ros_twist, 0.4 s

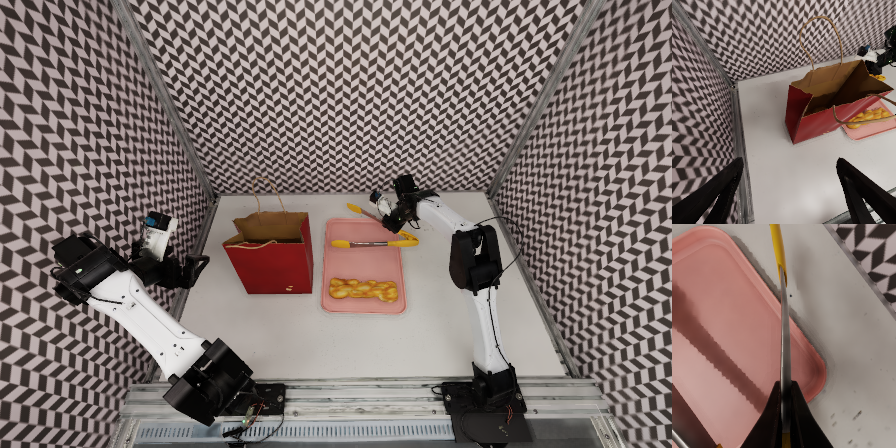R 535 -111 56, 36 30 -88, 77 -62 10, 11. L 238 405 320, 76 -26 -60, -32 -95 2, 93. Camera -131 62 879, 63 1 -78, -1 -100 -1

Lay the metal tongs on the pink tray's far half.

right_twist: {linear: {x: 0.000, y: 0.001, z: -0.032}, angular: {x: 0.00, y: 0.00, z: -0.01}}
right_gripper: {position: 0.000}
left_twist: {linear: {x: 0.000, y: 0.000, z: 0.000}, angular: {x: 0.00, y: 0.00, z: 0.00}}
left_gripper: {position: 0.094}
